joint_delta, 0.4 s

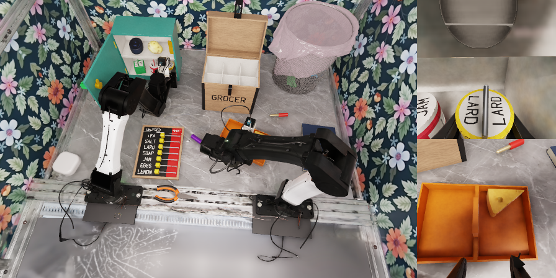R joints 66 83 48 -58 40 89, 186 -155 87, 57 -31 -76, -38 -92 8, 43. L joints -16 137 65 67 -13 -2, 572 184 54, 99 -5 -11, -5 -100 0, 46. Camera -197 -49 878, 46 3 -89, 7 -100 0

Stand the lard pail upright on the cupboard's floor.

R499482509517531498501 L502501500501502500495
